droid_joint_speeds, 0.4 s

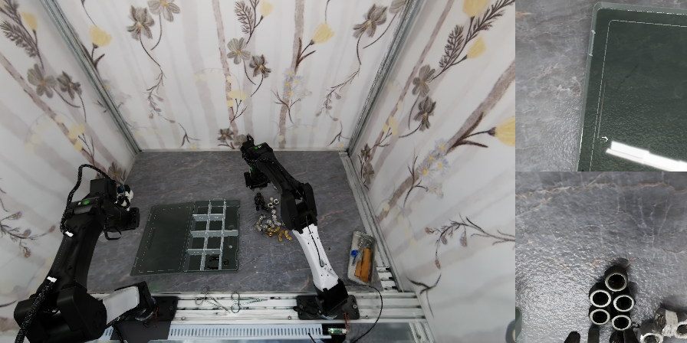R joints 27 142 138 -79 0 16, 445 -69 80, 9 4 -100, 21 -98 -2, 25. L joints 16 67 59 -64 3 5, 238 365 162, 32 5 -95, 16 -99 0, 20. Camera -130 -74 887, 64 0 -77, -1 -100 0

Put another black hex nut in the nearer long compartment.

[0.00, 0.00, -0.01, 0.00, -0.01, -0.01, 0.74, 0.00, 0.00, 0.00, 0.00, 0.00, 0.00, 0.79]
